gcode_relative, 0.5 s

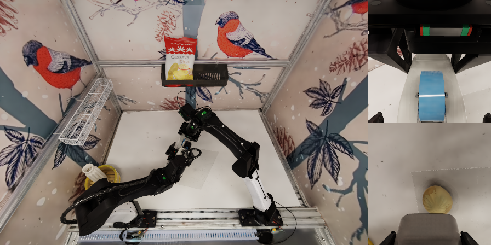R 373 54 185, 24 26 -93, -30 -90 -33, 57. L 297 77 188, 94 -20 -28, -29 -90 -34, 90. Camera -111 71 887, 64 -1 -77, -1 -100 0

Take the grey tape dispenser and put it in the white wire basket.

T1 G91 G1 X0.7 Y-0.1 Z0.1 A0.0 B0.0 C0.0 S35.2
T2 G91 G1 X0.1 Y0.6 Z0.3 A-0.1 B0.0 C0.0 S34.6
